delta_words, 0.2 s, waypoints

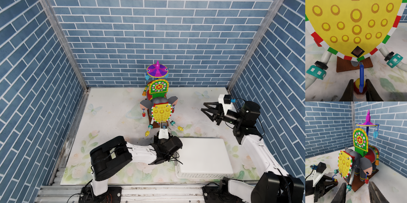R 265 581 450, -87 5 50, 50 0 87, 34. L 69 784 431, 0 37 93, 100 -1 0, 19. Camera 882, 1 77 64, 100 -1 0

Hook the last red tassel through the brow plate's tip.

R right 0 open 1 L left 3 down 3 away 2 tipaway 0 close 12
